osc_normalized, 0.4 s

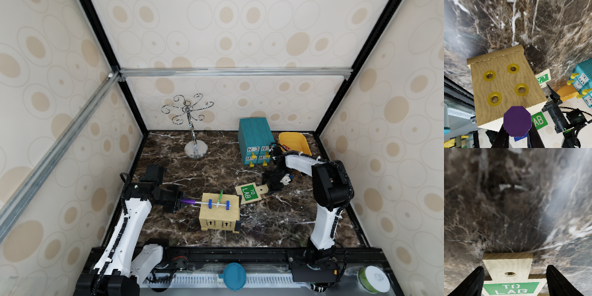R 320 -165 21, -11 29 -95, -96 -26 3, 63. L 179 209 172, 24 -55 -80, 94 -8 33, 17. Camera -137 68 883, 65 0 -76, 0 -100 1

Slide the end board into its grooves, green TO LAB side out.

[0.019, -0.023, -0.034, 0.008, 0.000, -0.025, -0.33, 0.000, 0.000, 0.000, 0.000, 0.000, 0.000, 1.00]
